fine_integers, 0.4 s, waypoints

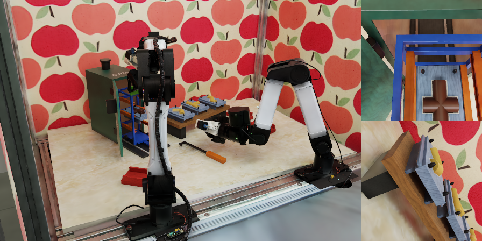R 347 -34 92, 96 24 -12, 21 -37 91, 34. L 450 215 249, 66 23 -71, 33 -94 0, 46. Camera -699 577 632, 83 -40 -40, -43 -90 0
34704,-3385,9200,15329,12838,15908,3424,45002,21532,24906,-27580,-4645,-11255,4593

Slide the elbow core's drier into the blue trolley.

37092,-3013,10248,11358,14282,15188,3430,44598,21402,24926,-27622,-4674,-11288,3007
